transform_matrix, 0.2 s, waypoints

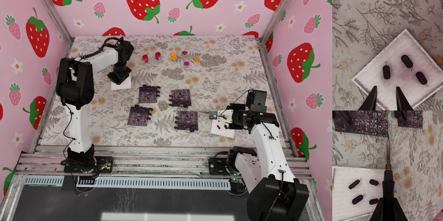R 207 -278 81, 51 27 -82, 86 -6 51, 15. L 419 226 31, 16 26 -95, 81 -58 -2, 27. Camera -168 -40 832, 46 2 -89, 2 -100 -2
right matrix: -0.091 0.856 0.509 0.207 0.960 -0.060 0.274 -0.278 0.265 0.514 -0.816 0.081; gripper: 0.015
left matrix: 0.560 0.813 0.157 0.419 0.772 -0.581 0.258 0.226 0.301 -0.024 -0.953 0.031; gripper: 0.027

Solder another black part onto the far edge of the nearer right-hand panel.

right gripper: 0.000
left matrix: 0.480 0.861 0.167 0.429 0.809 -0.508 0.295 0.240 0.339 -0.007 -0.941 0.039
